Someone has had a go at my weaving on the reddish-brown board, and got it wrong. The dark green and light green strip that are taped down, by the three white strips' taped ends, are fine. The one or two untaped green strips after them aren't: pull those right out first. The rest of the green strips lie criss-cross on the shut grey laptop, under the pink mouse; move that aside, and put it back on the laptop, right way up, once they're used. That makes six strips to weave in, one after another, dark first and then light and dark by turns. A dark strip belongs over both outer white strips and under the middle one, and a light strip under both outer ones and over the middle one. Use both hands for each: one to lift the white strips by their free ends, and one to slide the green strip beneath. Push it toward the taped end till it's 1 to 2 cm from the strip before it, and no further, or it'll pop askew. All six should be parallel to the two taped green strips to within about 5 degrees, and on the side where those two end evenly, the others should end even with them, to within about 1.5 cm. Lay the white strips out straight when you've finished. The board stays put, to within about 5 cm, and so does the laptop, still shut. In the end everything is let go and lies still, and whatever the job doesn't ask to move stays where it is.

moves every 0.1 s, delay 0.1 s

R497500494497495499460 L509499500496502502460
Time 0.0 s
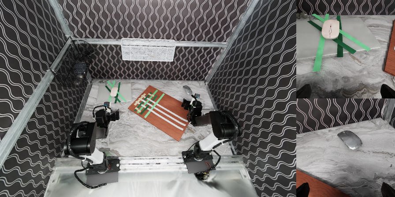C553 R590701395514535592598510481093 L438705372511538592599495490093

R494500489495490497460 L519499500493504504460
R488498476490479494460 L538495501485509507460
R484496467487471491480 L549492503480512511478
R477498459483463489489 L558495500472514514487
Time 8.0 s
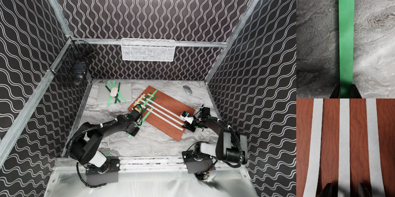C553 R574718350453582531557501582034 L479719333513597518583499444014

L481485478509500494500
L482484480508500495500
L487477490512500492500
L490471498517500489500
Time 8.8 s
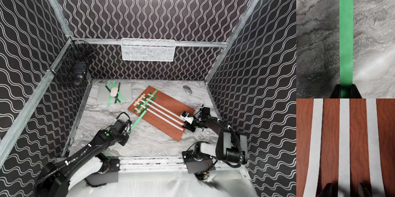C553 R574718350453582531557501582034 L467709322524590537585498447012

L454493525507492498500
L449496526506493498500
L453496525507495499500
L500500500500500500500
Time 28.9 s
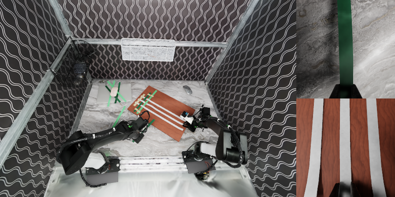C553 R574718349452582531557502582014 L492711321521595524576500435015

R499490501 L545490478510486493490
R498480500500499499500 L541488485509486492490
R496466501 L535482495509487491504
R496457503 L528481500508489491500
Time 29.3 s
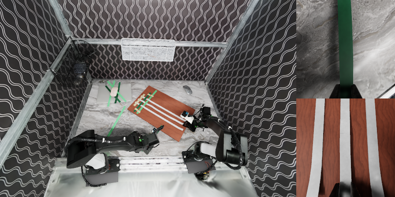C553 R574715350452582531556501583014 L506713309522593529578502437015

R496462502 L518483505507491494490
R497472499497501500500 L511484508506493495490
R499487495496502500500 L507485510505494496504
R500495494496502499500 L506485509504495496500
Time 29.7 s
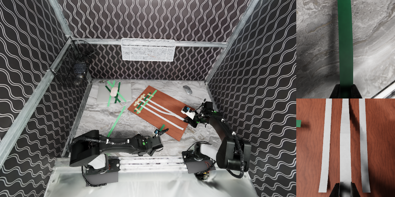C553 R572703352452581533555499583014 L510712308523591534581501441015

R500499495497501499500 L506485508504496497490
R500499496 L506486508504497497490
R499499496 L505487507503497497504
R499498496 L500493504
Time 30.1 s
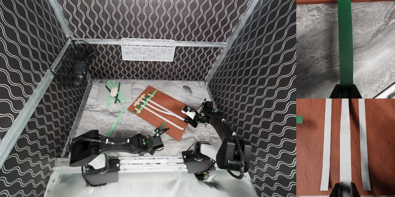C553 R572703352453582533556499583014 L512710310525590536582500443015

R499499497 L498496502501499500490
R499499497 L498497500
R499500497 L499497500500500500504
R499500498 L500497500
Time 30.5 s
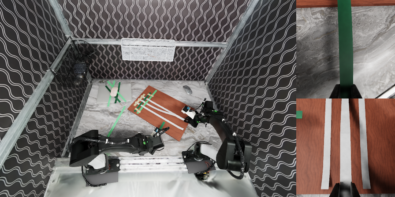C553 R573702351453582532556500583014 L511709310524589538583501444015

R499500498 L501498500500500499490
hold
L501500499500501500504
hold
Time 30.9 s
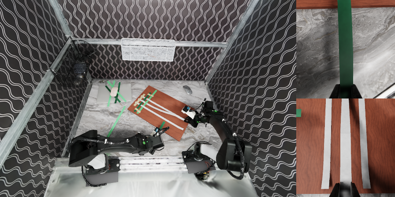C553 R573702351453582532556500583014 L512709310524589538583501445015

L500500500500500500490
hold
L500500500500500500504
hold
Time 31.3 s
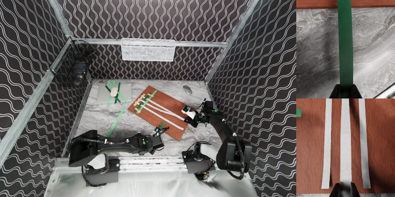C553 R573702351453582532556500583014 L512709310524589538583501445015

L500500500500500500490
L505504505
L509508510500500500504
L514512515
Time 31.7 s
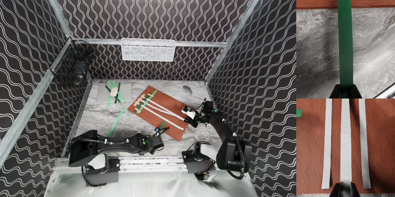C553 R573702351453582532556500583014 L512709311525589538583501445015

L517516519500501500490
L518517520
L520517519499502499504
L522515520
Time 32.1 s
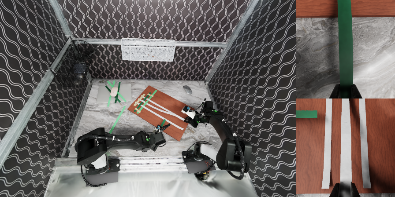C553 R573702351453582532556500583014 L515712317523589540584502446015

L523514520499502499490
L526510525499503499490
L529507530498503499504
L530506535498503499500
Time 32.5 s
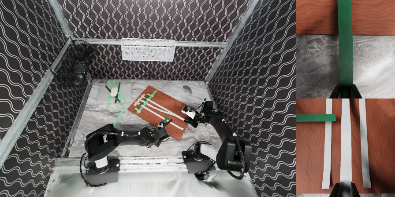C553 R573702351453583532556500583014 L521715324523589540585502447015

L530506536498503500490
L527508533496504503490
L525510531493504505504
L514512526489504508500
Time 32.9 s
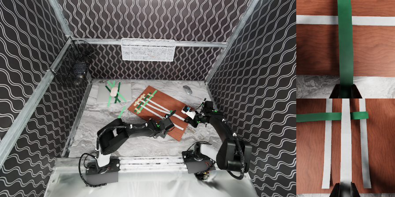C553 R573702351453583532556500583014 L532713338525588541585500448015

L503514521487503510490
L485517515487503510490
L473519512489503509504
L466520512490502508500
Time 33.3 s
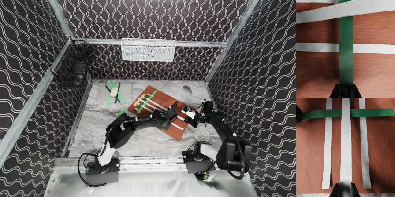C553 R573702351453582532556500583014 L534712348522591535585500448015

L466518513491502507490
L467516513492502505490
L467515513492502505504
L467514513492502504500
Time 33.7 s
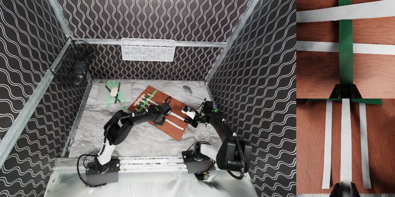C553 R573702351453582532556500583014 L524713355517594531587501450015

L468512513493502504490
L469512513493503503490
L470511512494504502504
L471511512494504502500
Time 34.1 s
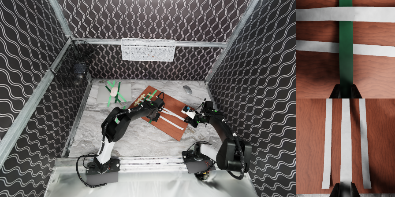C553 R573702351453582532556500583014 L514714362514595528587501451015

L472511511495504502490
L473510511495504501490
L473510511495504501504
L472511512494504501500
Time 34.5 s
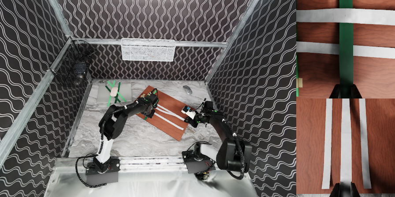C553 R573702351453582532556500583014 L505715369512596527587502452015

L472511512494504501490
L480511512495505500490
L488511513495505500504
L500511512496506500500
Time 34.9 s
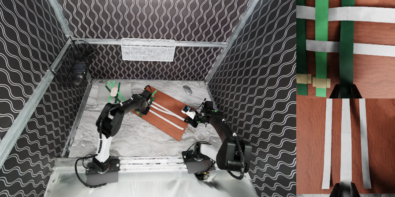C553 R573702351453582532556500583014 L496715374511596525587502451015

L507513511495506500490
L509514509495505500490
L509514509496505499504
L506513505496504499500
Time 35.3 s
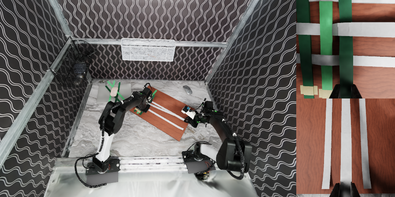C553 R572702351453582532556500583014 L498715379512596524586503448015

L504511503497503499490
L502510502497502499490
L502510501497501499504
L502510501497501499500
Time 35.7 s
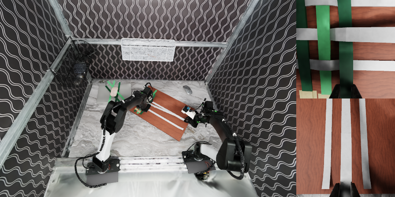C553 R572702351453582532556500583014 L498715380512597523585502447015

L502510501498501498490
L501509500
L500506500499501499504
L500505500
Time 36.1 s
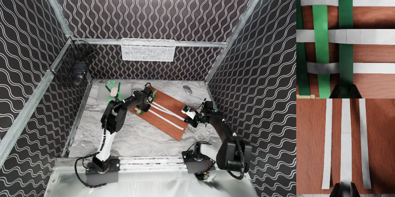C553 R572702351453582532556500583014 L499717380513597521584501446015

L500505498499501500490
L500504498
L499502498499500500504
L499502498
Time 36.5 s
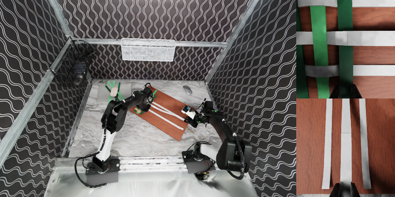C553 R572702351453582532556500583014 L499718380514597521584500446015

L499502498499500501490
L499501498
L499501498499500501504
L499501498
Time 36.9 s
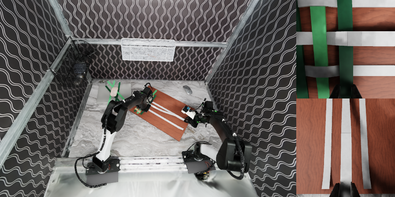C553 R572702351453582532556500583014 L499718380514597521584500446015

L499501498499500501490
L499501498
L499500498500500501504
hold
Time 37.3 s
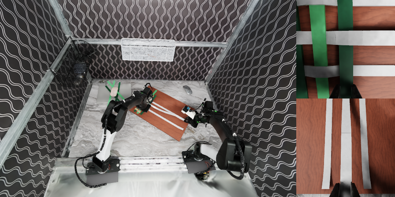C553 R572702351453582532556500583014 L499718380513597521584500446014

L499500499500500500490
hold
L500500499500500500504
hold
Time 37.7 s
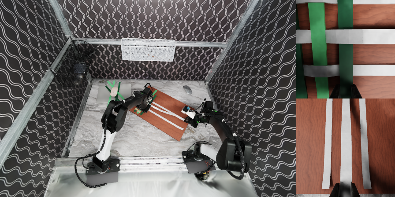C553 R572702351453582532556500583014 L499718380513597520584500446014

L500498500500500500490
hold
L500498500500500500504
L501498501
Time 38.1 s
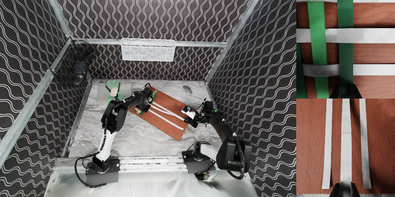C553 R572702351453582532556500583014 L499718380513597520584500446014

L501498501501500500490
L501498501
L501498501501500499504
R502507501 L501498501
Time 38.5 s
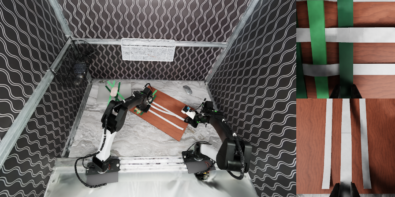C553 R572702351453582532556500583014 L499718379513597520584500446014

R503514501 L501498501501500499490
R505523500499499500500 L501498501
R506528501 L501498501501500500504
R506527503 L501498502
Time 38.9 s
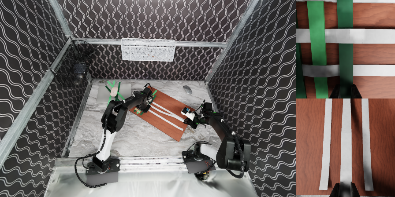C553 R573707350453583530556502583014 L499719379513597519584500446014

R504523504503499501500 L501498502501500499490
R502516506504499501500 L502498501
R502513506504499501500 L502498501501501499504
R501510506503499500500 L502498501
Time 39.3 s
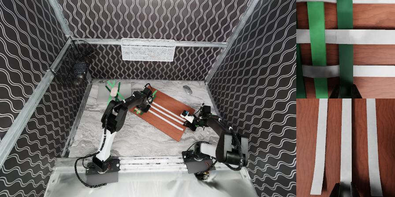C553 R574715349453583529555503583014 L499719379513597520584500446014

R501509505 L501498501501501500490
R501505505 L501498500
R502502506 L500498500500501500504
R502501505
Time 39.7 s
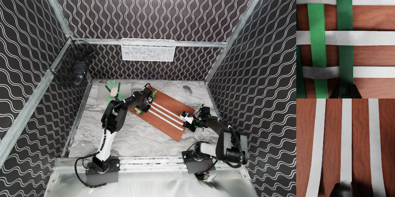C553 R574717349453583529555502583014 L499719380513597520584500445014

R502501505 L500498500500500500490
R502501504
R502501504 L500498500500500500504
R502500504
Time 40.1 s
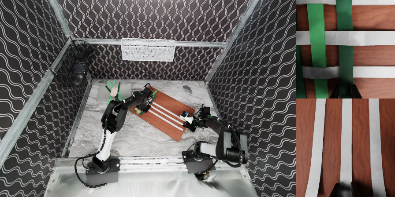C553 R574718349453583529555502584014 L499719380513597520584500445014

R501499503 L500499500500500500490
R501499503
R501499503 L500499500500500500504
R501499503
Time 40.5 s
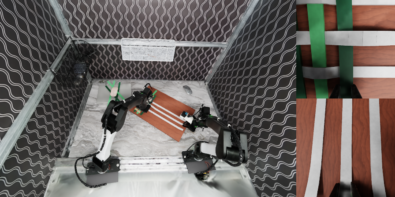C553 R574718349452583529554502584014 L499719380513597520584500445014

R502499503 L500499500500500500490
R502499502
R502499502 L500499500500500500504
R502499502
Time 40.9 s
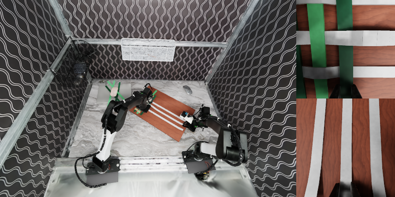C553 R574718349452583529554502584014 L499719380513597520584500445014

R501499502 L500499500500500500490
R501499502
R501499502 L501499500500500500504
R501500502 L501499501
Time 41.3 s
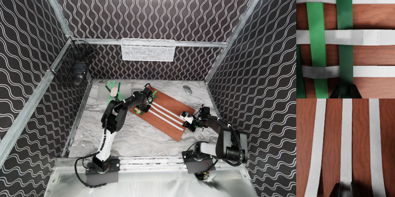C553 R574718349452583529554502584014 L499719380513597520584500445014

R501499502 L501498501500500500490
R501499502
R501500502 L500500500500500500504
R501500502
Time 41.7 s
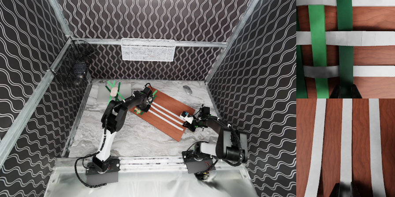C553 R574718349452583529554502584014 L499718380513597520584500445014

R501500502 L500501500500500500490
R501499502
R501500502 L500501500500500500504
hold
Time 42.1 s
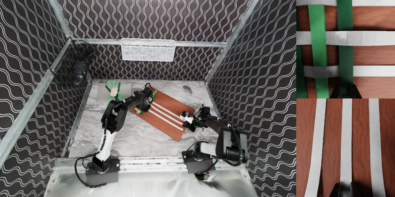C553 R574718350452582529554502584014 L499718380513597520584500445014

L500501500500500500490
hold
L500501500500500500504
hold
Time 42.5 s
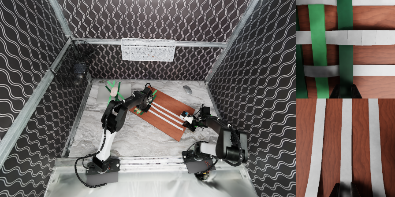C553 R574718350452582530554501584014 L499718380513597520584500445014

L500501500500500500490
hold
L500501500500500500504
hold
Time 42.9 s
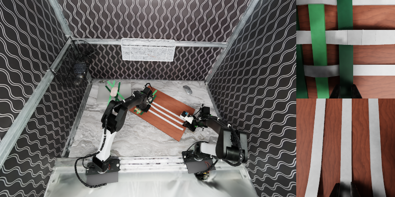C553 R574718350452583530554501584014 L499718380513597520584500445014

L500501500500500500490
R500500500500500501521 L500501500500500500514
R500500500500500501521 L500501500500500500510
R499500498499500501513 L500501500500500500507
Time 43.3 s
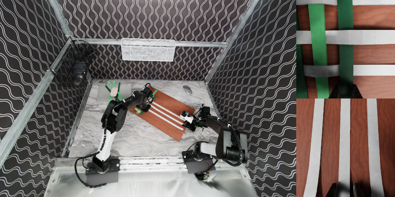C553 R574718351453582531555500584027 L499718380513597520584500445021

R499500496
R498501495
R498501495 L499502499
R498501496 L499501499
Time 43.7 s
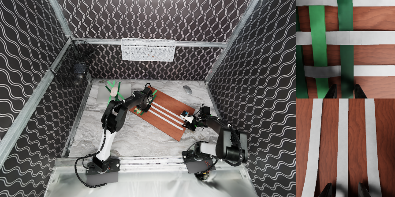C553 R574717351453582531555500584034 L499718380513597520584500445024

R498500497 L499492499
R499500498 L499482498
R499492499 L494474494
R499484500 L489467492500499500500
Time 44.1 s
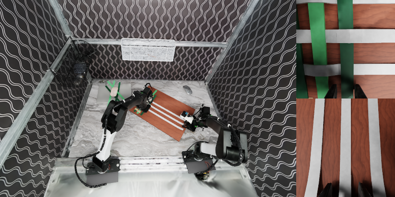C553 R574718350453583530555502583034 L499717379513597519584500445024

R496480496 L475470482501497499500
R492480491 L460479472500495500500
R485487480 L441491459499493501500
R481494474 L434495457499492500500
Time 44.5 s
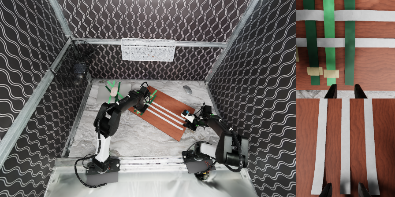C553 R574712349453582532556500583034 L491709372513597520585500447024

R483507474 L433496457501492499500
R488517477496501500500 L435496458502493499500
R495522486496502499500 L437500459503493498500
R498520494 L437505457502494498500
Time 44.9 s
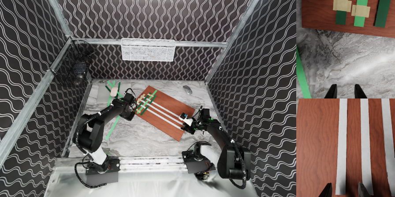C553 R569713342451582530554502584034 L468708354509597521590501456024

R501515500 L440510458501495499500
R501513502 L444512459501496499500
R501510502 L454513466500498499500
R500507502 L462513470500499498500
